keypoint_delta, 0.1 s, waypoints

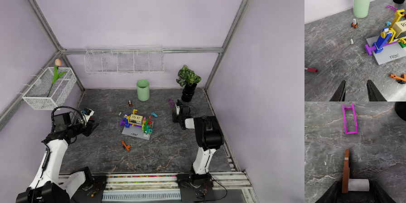R 196 864 564, -12 71 69, 99 2 15, 56. L -348 695 397, 40 62 68, 86 1 -52, 31. Camera 878, 0 77 63, 100 0 0

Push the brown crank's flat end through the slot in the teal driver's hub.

R498498505498498501507497501 L500499499504501498496501503
